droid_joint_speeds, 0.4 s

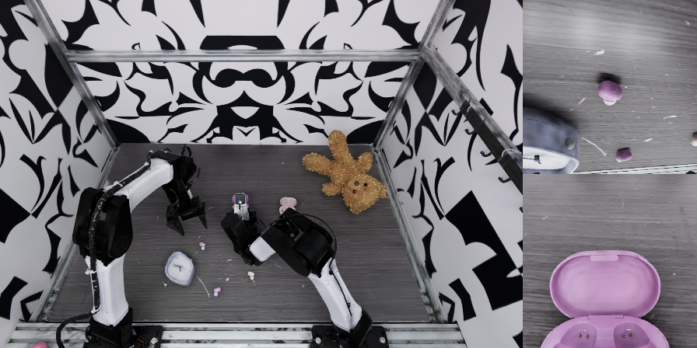R joints 50 129 59 40 39 21, 408 7 13, 91 9 -41, 9 -100 -2, 58. L joints -18 118 95 -82 20 -29, 298 147 91, -36 -25 -90, 27 -95 15, 74. Camera -116 -61 891, 62 -1 -78, 0 -100 1

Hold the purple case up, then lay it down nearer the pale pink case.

[0.00, 0.01, 0.01, 0.02, 0.02, -0.01, 0.50, 0.00, 0.00, 0.00, 0.00, 0.00, 0.00, 0.22]
